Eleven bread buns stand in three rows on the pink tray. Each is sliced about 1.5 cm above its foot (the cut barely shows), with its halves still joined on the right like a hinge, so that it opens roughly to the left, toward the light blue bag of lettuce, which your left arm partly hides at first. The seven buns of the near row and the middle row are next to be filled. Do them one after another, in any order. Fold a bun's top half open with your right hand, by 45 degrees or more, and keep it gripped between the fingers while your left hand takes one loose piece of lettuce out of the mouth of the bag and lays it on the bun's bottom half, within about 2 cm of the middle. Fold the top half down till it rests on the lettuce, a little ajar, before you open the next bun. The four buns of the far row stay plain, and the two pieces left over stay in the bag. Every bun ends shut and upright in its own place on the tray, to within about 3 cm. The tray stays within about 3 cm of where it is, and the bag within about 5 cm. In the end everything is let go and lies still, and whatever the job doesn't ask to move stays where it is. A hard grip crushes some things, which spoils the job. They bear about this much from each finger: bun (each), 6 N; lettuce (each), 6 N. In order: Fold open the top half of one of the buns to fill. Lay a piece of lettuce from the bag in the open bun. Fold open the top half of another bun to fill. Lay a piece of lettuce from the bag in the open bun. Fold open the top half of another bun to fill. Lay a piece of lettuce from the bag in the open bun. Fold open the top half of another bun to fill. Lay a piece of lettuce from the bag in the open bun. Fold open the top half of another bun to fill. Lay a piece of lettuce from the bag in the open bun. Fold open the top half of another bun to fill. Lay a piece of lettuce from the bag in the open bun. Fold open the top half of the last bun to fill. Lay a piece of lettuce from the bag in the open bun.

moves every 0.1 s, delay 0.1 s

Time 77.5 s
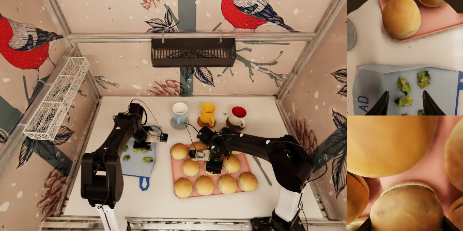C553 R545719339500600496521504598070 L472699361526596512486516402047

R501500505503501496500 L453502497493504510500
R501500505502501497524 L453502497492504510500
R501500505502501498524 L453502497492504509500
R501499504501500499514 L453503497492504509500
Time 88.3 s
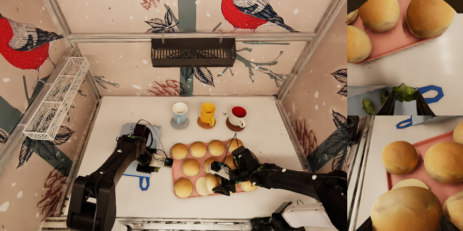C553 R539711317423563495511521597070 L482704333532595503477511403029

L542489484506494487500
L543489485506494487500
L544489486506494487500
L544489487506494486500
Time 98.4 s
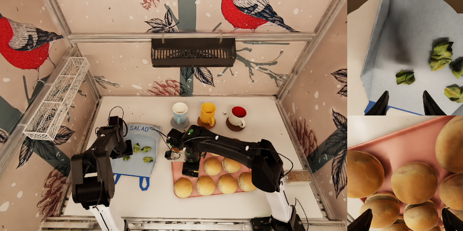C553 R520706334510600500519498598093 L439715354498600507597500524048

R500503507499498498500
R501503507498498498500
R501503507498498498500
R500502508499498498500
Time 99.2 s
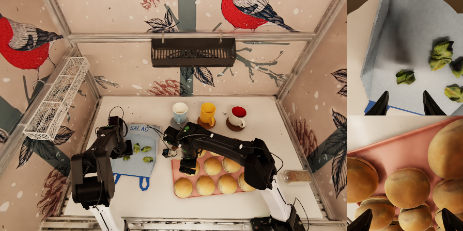C553 R519706338512599500518498598093 L439715353498600507597500524048

R503503501
R503503501
R502503501
R502502501
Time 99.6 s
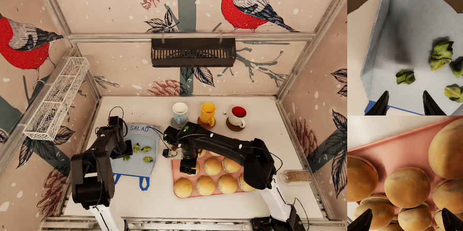C553 R519706338513599500517498599093 L439715353498600507597500524048

hold
hold
hold
hold
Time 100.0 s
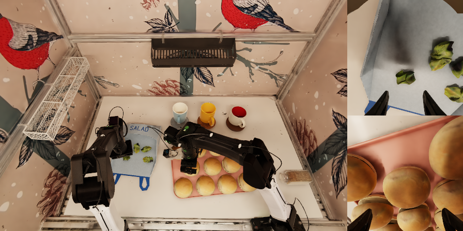C553 R520707338514599499516499599093 L439715353498600507597500524048

R499509502500503501500 L500501501
R500519503500506501500 L500502501
R500528503500508501500 L499504501
R500535502500510500500 L499506502
R498532501501510501500 L499508502
R496526500501509502500 L499509503
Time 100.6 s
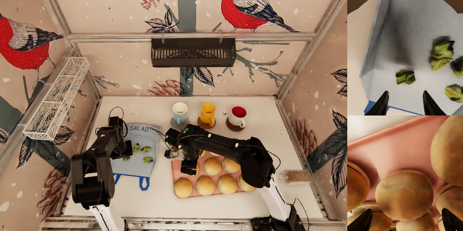C553 R521714339515599498521499598093 L439716353498600507597500524048

R496516501501507502500 L499510502
R495509501501505502500 L499511503
R497507500501504502500 L499512502
R498505500500503502500 L499513502
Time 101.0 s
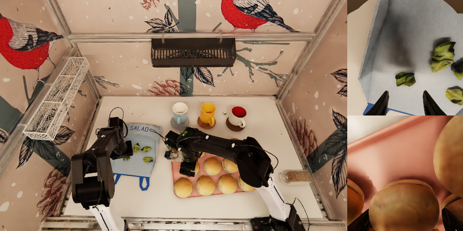C553 R520718339514599498525498597093 L439717354498600508597500524048

R498505499500503501500 L499513502
R499504498 L499513502
R500504498 L499512502
R500503498 L499511502
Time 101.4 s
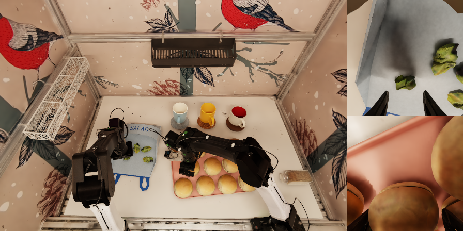C553 R520718339513599498527498596093 L439718354498600508597500524048

R500502499500500500476 L499511502
R499500500500500501476 L499511501
R500500500500500500486 L499511501
L499511501
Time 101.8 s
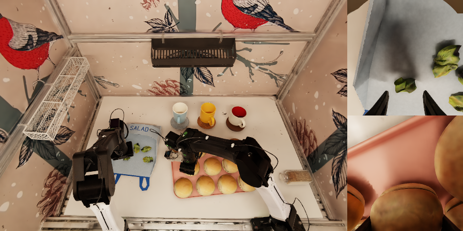C553 R520719339513599497528499596071 L439719354498600508597500524048

R500497501 L499510501
R500496501 L499510501
R495490502501499504500 L499510500
R490484503501499509500 L499510500
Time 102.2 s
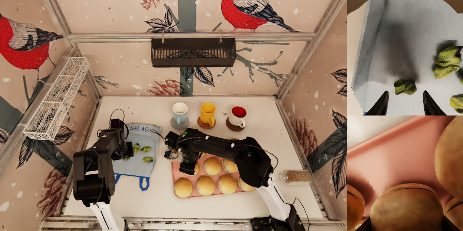C553 R520719339513599497528499596070 L439720354498600509597500524048

R488479504502498515500 L499510500
R487474505502498521500 L499510500
R488471504502498527500 L499510500
R488470505503497530500 L499510500
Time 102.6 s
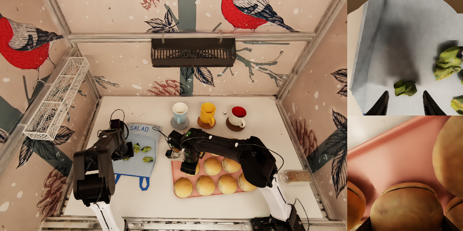C553 R520718339505600497529502596070 L439721354498600509597500524048

R488470505504497531500 L499509500
R486470507505496532500 L499509500
R485471507505496533500 L499508500
R485471508506496534500 L499508500
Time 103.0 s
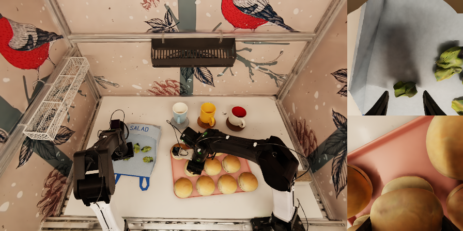C553 R522715338482598496530509595070 L439722354498600509597500524048

R485470508506496534500 L499507500499500500480
R484468509507496534500 L499504500500500500480
R482466510508495535500 L500502501500500500489
R482465510509495536500 L500501500
